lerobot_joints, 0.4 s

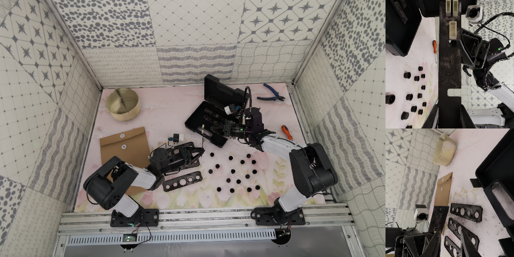R joints 21 93 48 15 -48 43, 343 -45 151, 28 90 -33, 27 -41 -87, 24. L joints -38 88 16 68 29 -81, 238 22 145, 40 -91 -7, -5 -10 99, 24. Camera -139 38 977, 51 2 -86, -1 -100 -2
{"right_j1.pos": 20.5, "right_j2.pos": 93.2, "right_j3.pos": 48.0, "right_j4.pos": 15.4, "right_j5.pos": -48.4, "right_j6.pos": 43.3, "right_grip.pos": 26, "left_j1.pos": -37.8, "left_j2.pos": 88.5, "left_j3.pos": 15.7, "left_j4.pos": 67.9, "left_j5.pos": 28.6, "left_j6.pos": -81.4, "left_grip.pos": 26}

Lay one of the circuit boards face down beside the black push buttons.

{"right_j1.pos": 20.5, "right_j2.pos": 106.4, "right_j3.pos": 78.0, "right_j4.pos": -31.8, "right_j5.pos": -32.2, "right_j6.pos": -3.6, "right_grip.pos": 26, "left_j1.pos": -39.8, "left_j2.pos": 77.5, "left_j3.pos": 21.8, "left_j4.pos": 24.4, "left_j5.pos": 40.3, "left_j6.pos": -38.6, "left_grip.pos": 14}
